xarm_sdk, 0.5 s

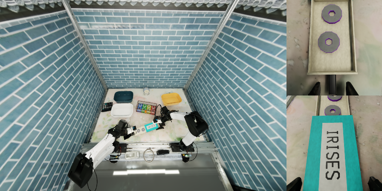R 203 -76 25, -20 68 -71, 95 30 2, 93. L 124 162 25, 17 -56 -81, -96 -28 0, 36. Camera -107 61 891, 63 -1 -77, -1 -100 1
right.set_servo_cartesian([203.5, -76.5, 24.7, 178.8, -44.9, 108.4])
right.set_gripper_position(846)
left.set_servo_cartesian([124.1, 162.4, 25.2, -179.8, -36.0, -73.7])
left.set_gripper_position(325)

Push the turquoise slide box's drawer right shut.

right.set_servo_cartesian([199.8, -76.3, 19.5, 178.5, -44.9, 108.4])
right.set_gripper_position(850)
left.set_servo_cartesian([127.5, 164.2, 22.4, -179.0, -35.3, -73.2])
left.set_gripper_position(324)
